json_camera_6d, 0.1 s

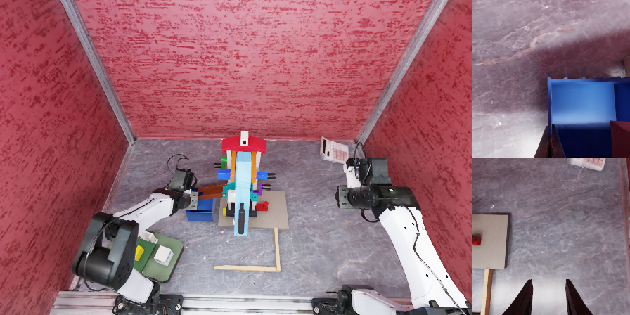R 347 127 776, 0 15 99, 100 1 -1, 33. L -187 169 942, 2 18 98, 100 4 -3, 2. Camera 898, 1 -65 -76
{"right": {"position": [0.347, 0.127, 0.776], "rotation": [0.015, -0.989, 0.149, 1.000, 0.014, -0.007], "gripper": 0.033}, "left": {"position": [-0.187, 0.169, 0.942], "rotation": [0.042, -0.983, 0.181, 0.999, 0.036, -0.032], "gripper": 0.002}}

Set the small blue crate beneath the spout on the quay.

{"right": {"position": [0.347, 0.127, 0.776], "rotation": [0.015, -0.989, 0.150, 1.000, 0.014, -0.007], "gripper": 0.033}, "left": {"position": [-0.184, 0.166, 0.950], "rotation": [0.033, -0.983, 0.179, 0.999, 0.030, -0.021], "gripper": 0.000}}
